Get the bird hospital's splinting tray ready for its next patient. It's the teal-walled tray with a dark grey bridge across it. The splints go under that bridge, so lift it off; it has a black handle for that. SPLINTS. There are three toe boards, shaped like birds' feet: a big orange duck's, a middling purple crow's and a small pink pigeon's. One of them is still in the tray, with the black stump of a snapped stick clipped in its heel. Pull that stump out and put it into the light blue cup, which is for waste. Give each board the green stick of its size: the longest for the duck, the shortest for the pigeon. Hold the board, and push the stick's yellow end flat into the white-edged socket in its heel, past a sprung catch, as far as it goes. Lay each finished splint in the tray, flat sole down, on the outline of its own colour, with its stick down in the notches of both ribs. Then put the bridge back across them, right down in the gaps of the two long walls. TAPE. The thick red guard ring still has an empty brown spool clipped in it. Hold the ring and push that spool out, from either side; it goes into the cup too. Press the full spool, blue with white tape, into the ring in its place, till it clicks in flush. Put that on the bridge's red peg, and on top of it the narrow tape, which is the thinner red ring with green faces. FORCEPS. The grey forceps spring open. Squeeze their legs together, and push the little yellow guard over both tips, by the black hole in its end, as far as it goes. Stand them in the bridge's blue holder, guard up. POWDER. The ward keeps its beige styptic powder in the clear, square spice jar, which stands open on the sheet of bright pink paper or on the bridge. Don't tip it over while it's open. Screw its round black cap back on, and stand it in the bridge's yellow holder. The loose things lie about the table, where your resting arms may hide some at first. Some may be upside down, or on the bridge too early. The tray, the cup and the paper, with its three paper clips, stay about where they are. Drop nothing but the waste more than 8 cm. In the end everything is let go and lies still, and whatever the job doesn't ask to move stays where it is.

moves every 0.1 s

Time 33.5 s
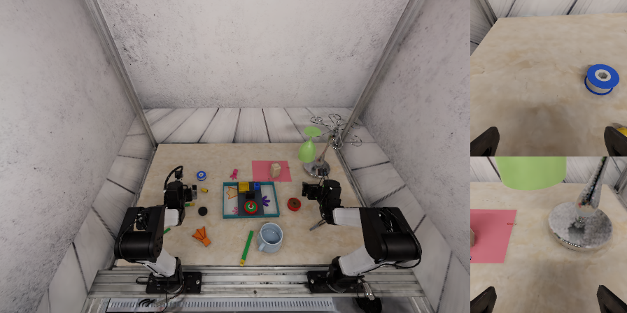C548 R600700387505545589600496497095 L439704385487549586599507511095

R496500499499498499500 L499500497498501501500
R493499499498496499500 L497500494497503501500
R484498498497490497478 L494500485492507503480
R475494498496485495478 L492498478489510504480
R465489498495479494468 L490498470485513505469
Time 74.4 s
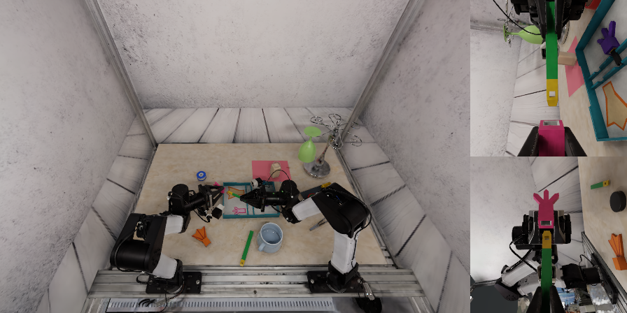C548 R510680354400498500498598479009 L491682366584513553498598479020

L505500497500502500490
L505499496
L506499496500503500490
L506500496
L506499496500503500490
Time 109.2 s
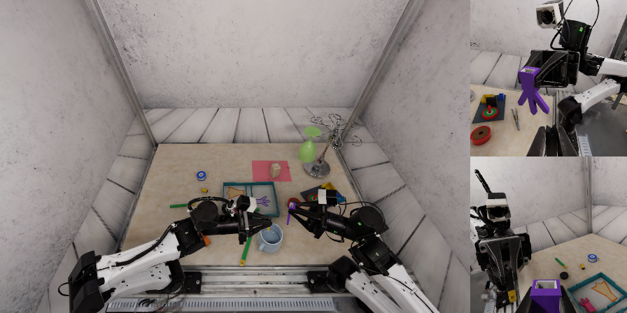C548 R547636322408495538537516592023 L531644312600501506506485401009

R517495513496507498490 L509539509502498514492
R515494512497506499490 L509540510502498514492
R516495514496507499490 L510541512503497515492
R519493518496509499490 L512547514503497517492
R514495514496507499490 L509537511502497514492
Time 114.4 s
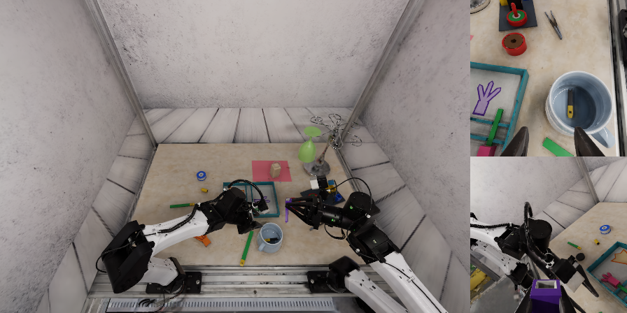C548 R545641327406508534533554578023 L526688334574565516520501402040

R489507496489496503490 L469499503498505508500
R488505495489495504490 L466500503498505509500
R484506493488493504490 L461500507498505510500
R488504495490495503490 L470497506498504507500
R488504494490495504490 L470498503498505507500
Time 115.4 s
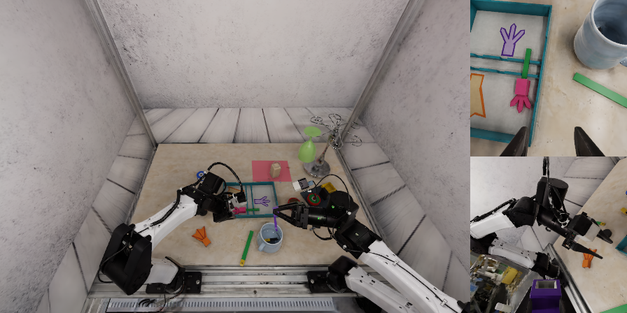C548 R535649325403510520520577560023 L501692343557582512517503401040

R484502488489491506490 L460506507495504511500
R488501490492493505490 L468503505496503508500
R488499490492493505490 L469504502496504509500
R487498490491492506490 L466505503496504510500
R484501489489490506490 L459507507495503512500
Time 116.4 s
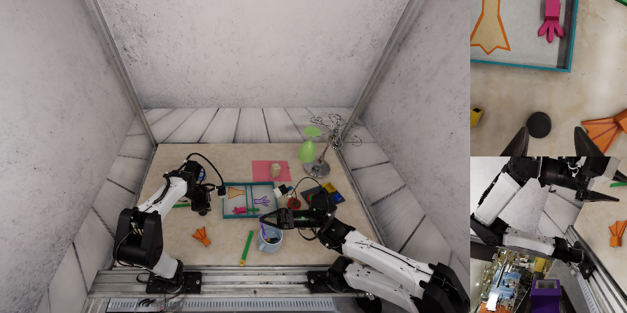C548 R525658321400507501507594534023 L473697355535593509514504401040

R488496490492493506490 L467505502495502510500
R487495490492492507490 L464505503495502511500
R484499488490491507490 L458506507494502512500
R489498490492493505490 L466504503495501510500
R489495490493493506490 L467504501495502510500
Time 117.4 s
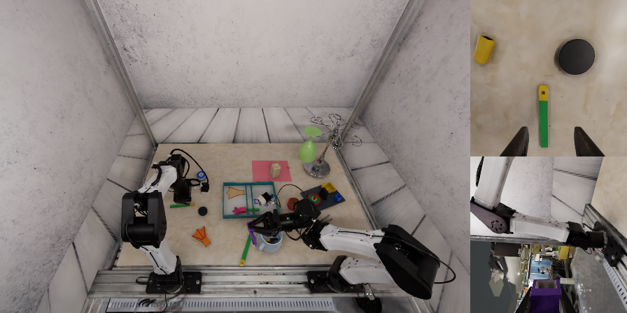C548 R515664317401498486497600506023 L448703365510599505511504401040

R492494491496494506490 L476501498495501507500
R493495491496495505490 L478501497495500506500
R495494492497496505490 L482501497495500505500
R496494493498496504490 L485500496495500503500
R497494494499497504490 L489500494495500502500
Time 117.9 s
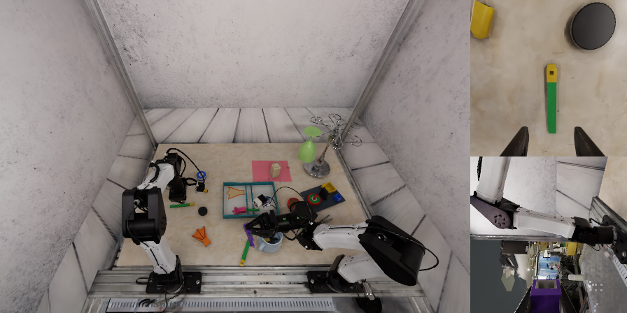C548 R513665316402493482493600499023 L442704367503600505510504401040

R496496494499497503490 L490499494495499502500
R496496494499497503490 L491499494495499502500
R495497494498496502490 L490500495495499502500
R495498494498496502490 L489500495495499502500
R496496494499497502490 L492500493495499501500
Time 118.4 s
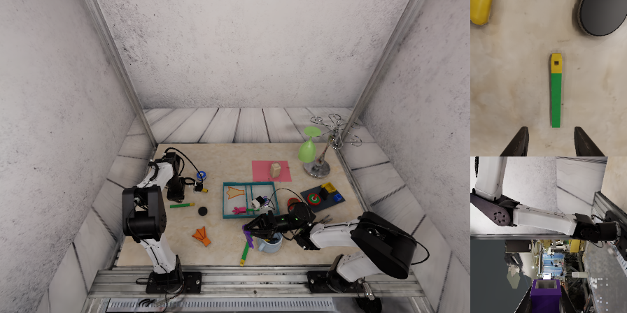C548 R512666316402492480493600495023 L439704368500600504509504401040

R497495495501498503490 L495499493495499500500
R498493496502498503490 L497498492496499499500
R498494496502499502490 L498498492496499499500
R498496496 L498498491495499499500
R498496497 L498498492495499499500
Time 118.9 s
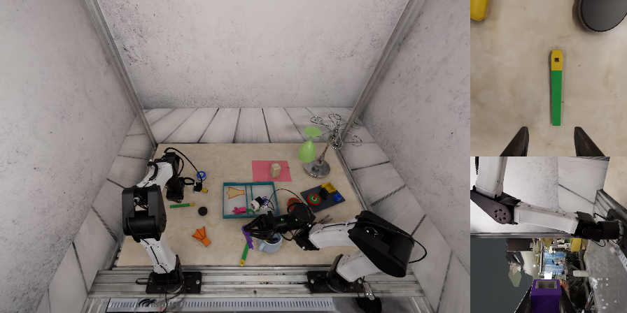C548 R511665315403491479492600495023 L438704368499600503509503400040

R499496498 L498498492496499499500
R499496499 L500500494497499499500
R499496500 L501500495
R499496500 L501500497
R500496501
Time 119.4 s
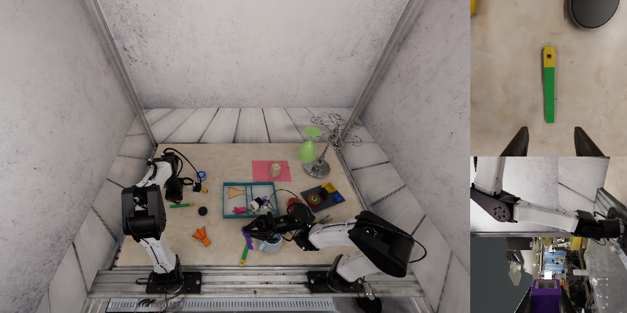C548 R511665314403491478492600495023 L437704367500600500510500401040

R500496501
R500496501
R499497501
R499498501
hold
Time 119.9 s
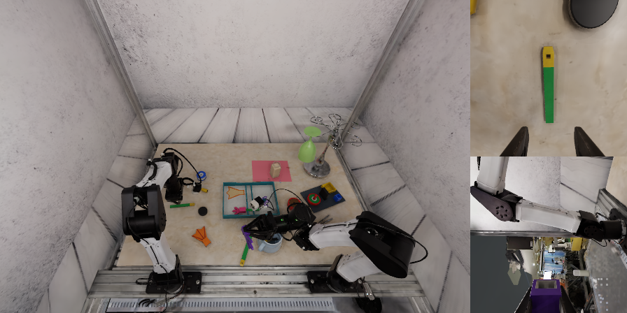C548 R511664314403490478491599496023 L437704366500600500510500401040

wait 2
L500504501
L500509501
L500519501
L499527500
L499526498
L499523500
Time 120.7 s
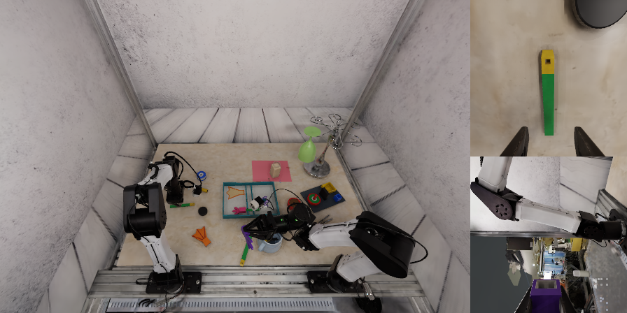C548 R511664314403490478491599496023 L437710366500600499510499401040

L500519502
L500519501
L500519500
L500514499
L500513499
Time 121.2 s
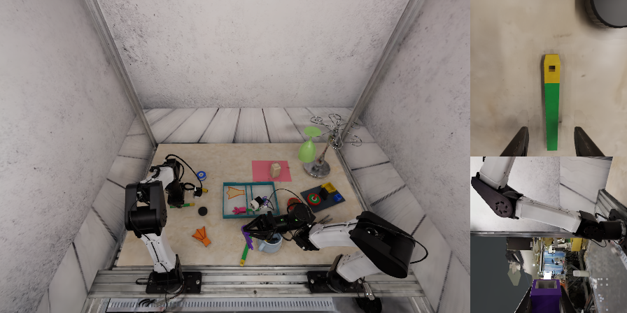C548 R511665314403490478491599496023 L437715367500600500510500401040

L500512499
L500514498
L501514497
L501513497
L501511497
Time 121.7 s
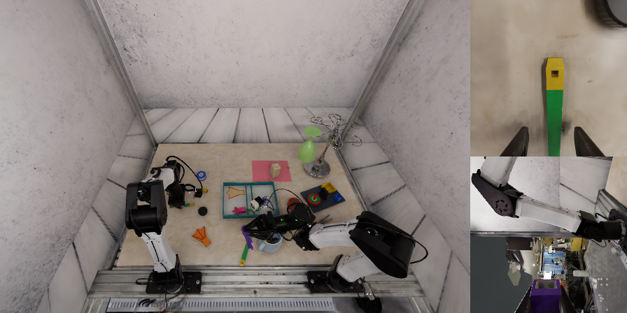C548 R511665314403490478491599496023 L437717367500600501510501401040

L501508497
L501507496
L501506496
L501506495
L501506495
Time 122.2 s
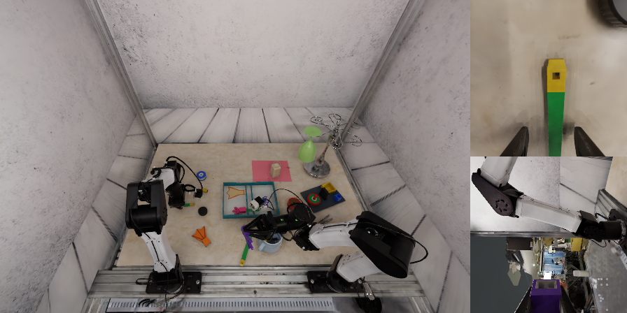C548 R511664314403490478491599496023 L437718367500600501510501401040

L501505496
L500503498499500500460
L500502500500500500460
L500501500500500500483
L500501500500500500489
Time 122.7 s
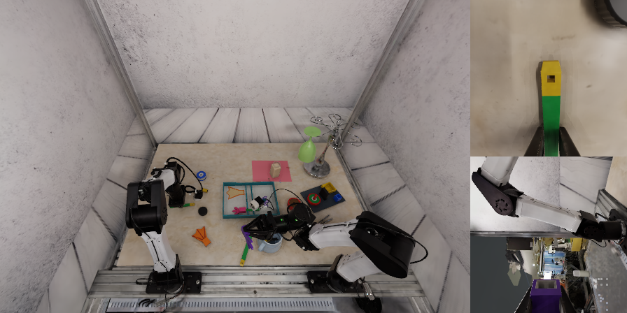C548 R511664314403490478491599496023 L437719367500600500510500401012

L500501500500500500489
L500501500500500500489
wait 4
R500500501 L500496500
R500499502500499500490 L500491500
R500499503 L501477499
R500499504500498500490 L502464499501501500490
R501501503 L507453497505503498490
R501503502 L513445498510506496490
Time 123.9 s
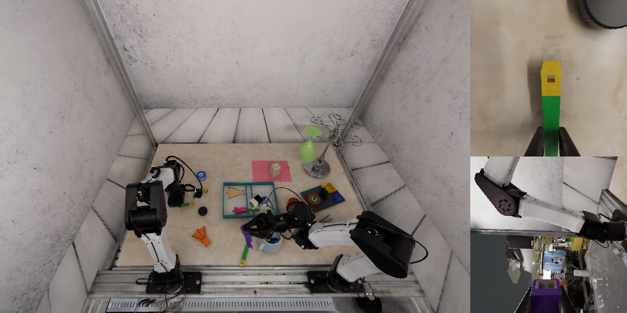C548 R511663314403489477489599498023 L438714366501600500510500400012

R501505502 L521447493516510493490
R501506502 L528456489518513491490
R501505502 L534466485519515489490
R500505502 L537470488520517489490
R500503501 L536469493523517488490
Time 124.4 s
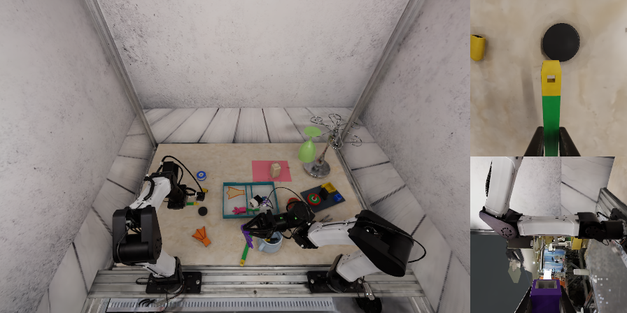C548 R511664315403490476490599496023 L446703360512598517499517401012

L537467495525517488490
L537466496525517488490
L538466496525517488490
L538466496525517487490
L537466494525517487490
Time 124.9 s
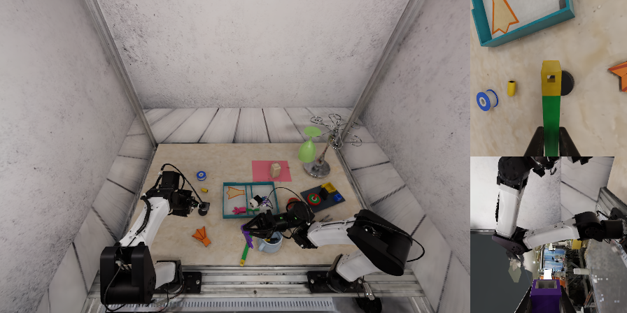C548 R511664315403490476490599496023 L458695354530588536484542411012

L538465493526517487490
L538463493526517487490
L538463493526517487490
L537462493526517487490
L537462492526517487490
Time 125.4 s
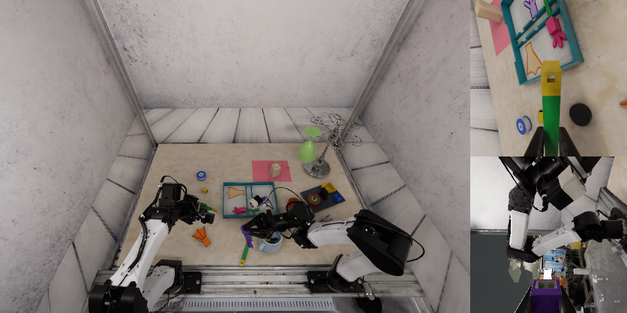C548 R511664315403490476490599496023 L472687348553569550476568431012

L537461491527517486490
L537461491527517486490
L537460491526516486490
L536458491526515485490
L535457490526515485490
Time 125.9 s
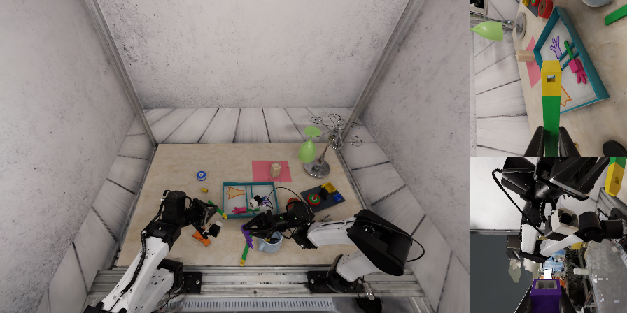C548 R511664315403490476490599496023 L484681343570549552475585453012

L533457490526514485490
L530457492524512486490
L524459494521510487490
L519461496519507488490
L515465496517506489490
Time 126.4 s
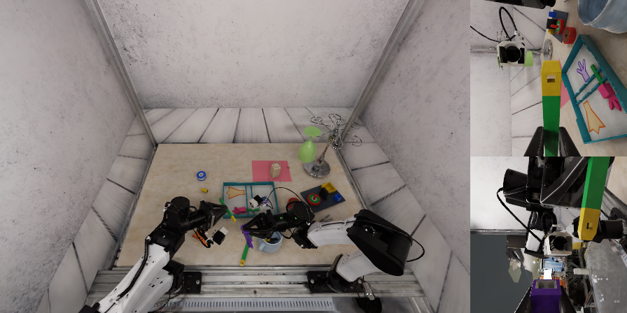C548 R511664315403490476490599496023 L495673339584527547481596478012

L513468495515505491490
L511470496514504492490
L510471497513504492490
L508475497511503493490
L507476497510502493490
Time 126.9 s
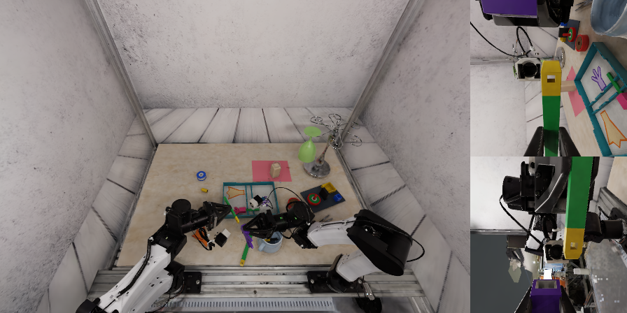C548 R511664315403490476490599496023 L499670338588519544485598488012

L508476496510503493490
L506477497509502494490
L504478499508501494490
L502480499506500495490
L502482499506500496490
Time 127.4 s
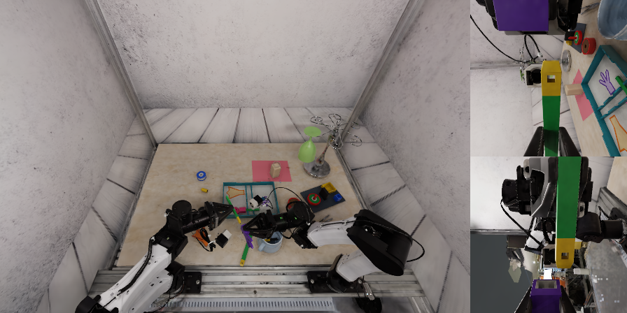C548 R511664315403490476490599496023 L501668337589514543488599492012

L501483499505500496490
L501483500505500496490
L500485500504499496490
L500489500503500498490
L500492500
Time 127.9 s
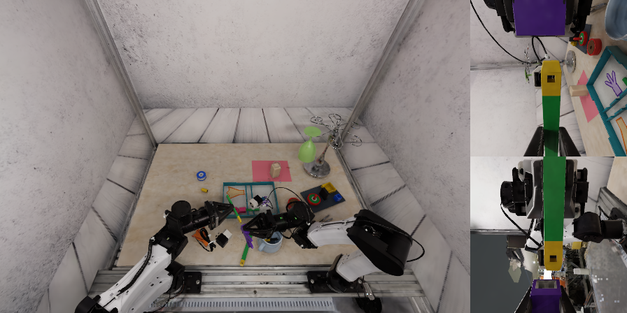C548 R511664315403490476490599496023 L501666337590511543490599495012

L500495501
L500495501
L500495501
L500495501
L500497501
hold
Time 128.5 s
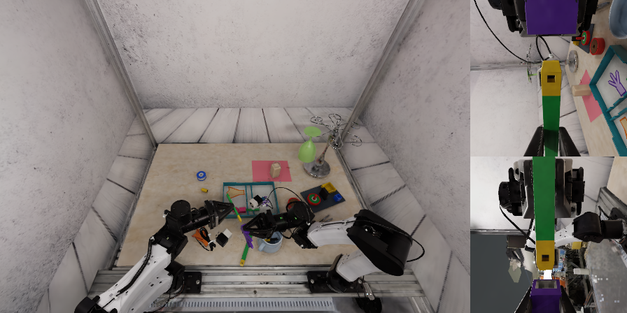C548 R511664315403490476490599496023 L501664337590510543491599496012

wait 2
L499501498500499500490
L499501496499498501490
L499501494
L500503494498497501490
L499505497498497501490
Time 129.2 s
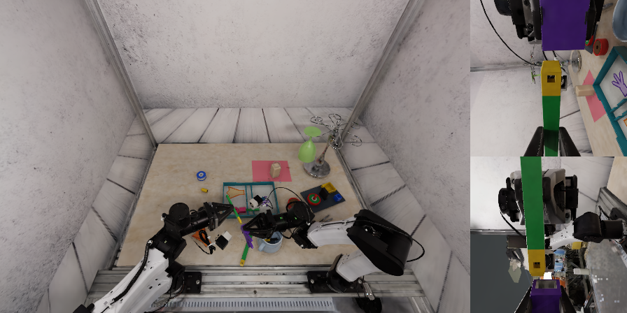C548 R511664315403490476490599496023 L501662334590508543491600499012

L499506500497497502490
L498508502497498502490
L499507502497498501490
L499504501
L499504501
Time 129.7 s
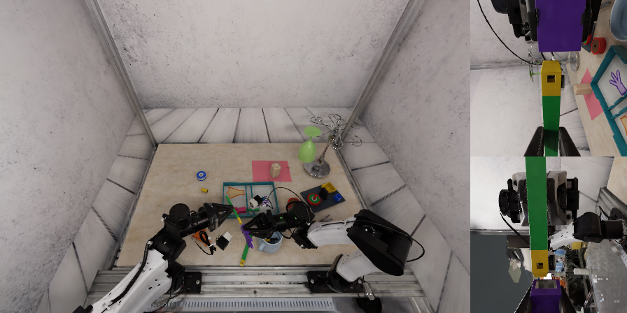C548 R511664315403490476490599496023 L501663334589510545490599497012

L500504501
L500503500
L500503500
L500503500
L500503500
L500503500
L500503500
L500503500
L500503500
L500503500
L500503500
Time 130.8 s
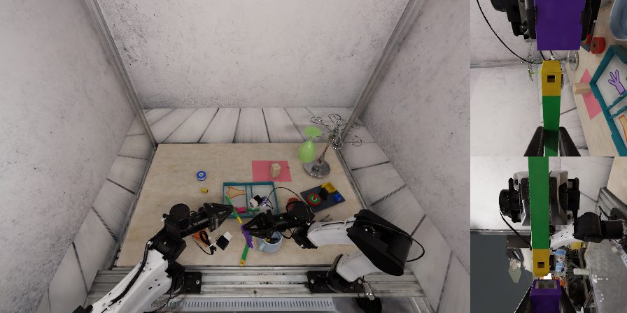C548 R511664315403490476490599496023 L501663334588510545490599496012

hold
hold
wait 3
L501499499
L502500498500501500490
L503500496500502500490
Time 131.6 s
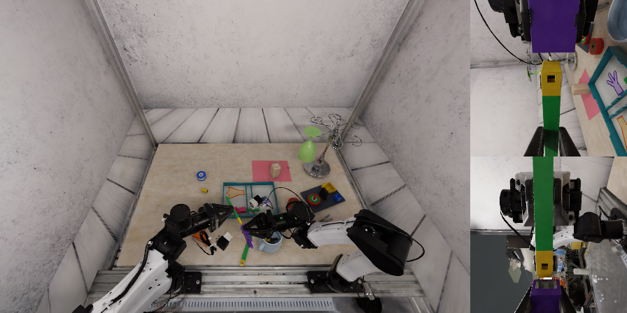C548 R511664315403490476490599496023 L501664334589511545490599495012

L504500495500503500490
L505500494500503500490
L505500493500503500490
L504500494
L502500497
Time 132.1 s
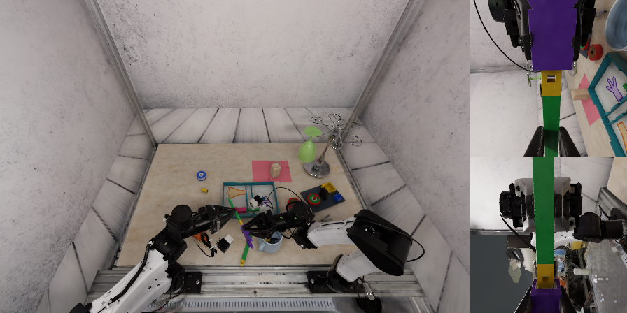C548 R511664315403490476490599496023 L503664332590511542490599496012

L501500498
L501499498
R500500501500501500490 L502500494
R500499503 L503499491
R499499506500504500490 L505500487499502500490
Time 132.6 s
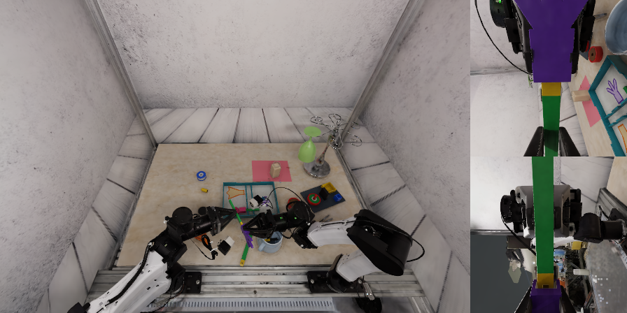C548 R511664315403490476490599496023 L504664331590510542490599497012

R499499510499506501490 L506501486498504501490
R499498514499508501490 L506501484498506500490
R499498518498509501490 L508500480498508500490
R498498519498510501490 L508500479498509500490
R498498521498511501490 L508501478498510500490
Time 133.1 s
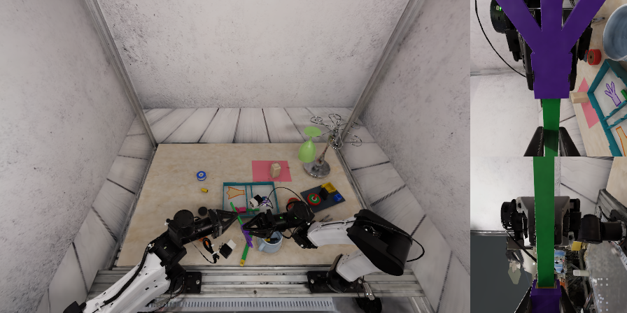C548 R511664315403490477490599496023 L505664328590511542490599496012

R498498521498511501490 L508500479498511500490
R498498521498511501490 L508500479498512500490
R498498519498510501490 L508500481498511500490
R499498517499509501490 L507500483499510500490
R499498513499507501490 L506500486499507500490
R499498510499505501490 L505500489499506500490
R500498507499504501490 L503500491499504500490
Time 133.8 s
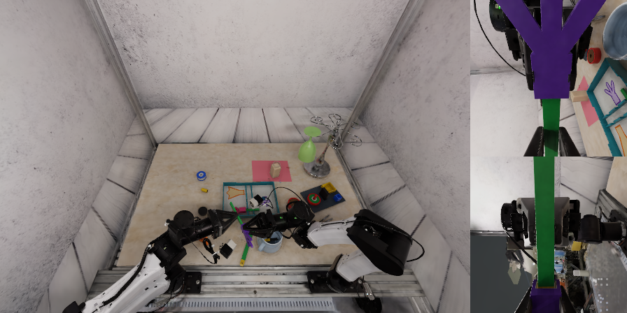C548 R511664316403490477490599496023 L505664328590511543489599496012

R500499503500502500490 L502500493499503500490
R500498503 L502500493499503500490
R500499501500501500490 L502500496499502500490
R501498497500499501490 L501499498500500500490
R501498497 L500499498
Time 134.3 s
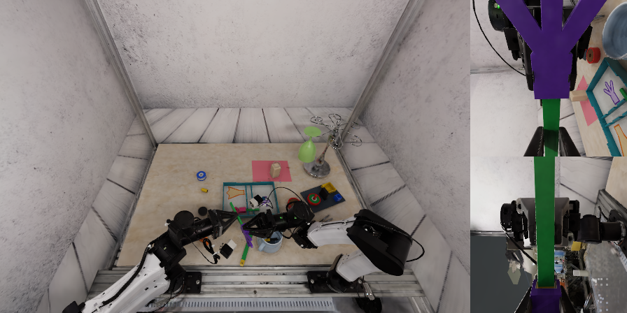C548 R511664316403490477491600496023 L505665328589512543489599495012

R501498497 L500499498
R501498497 L500499498
R501498497 L500499498
R501498497 L500499498
R501499498
R501499498
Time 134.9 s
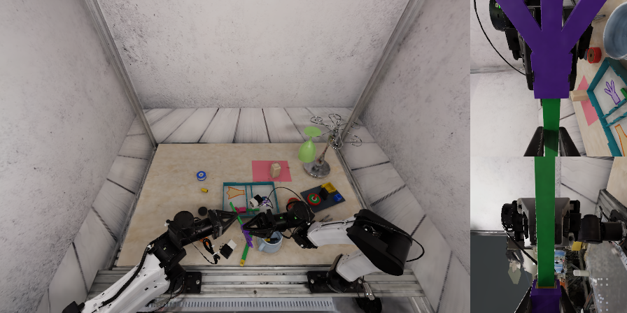C548 R511664315403490477490599496023 L505664328589511544490599496012

hold
hold
hold
hold
hold
L500501500500500500522
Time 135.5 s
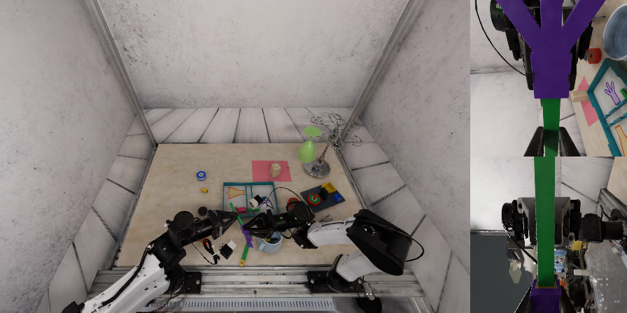C548 R511664315403489477490599496023 L505664328589511543490599496014

L500500500500500500522
L500500500500500500517
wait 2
L500498501
L500498500
L499498500
L493497497
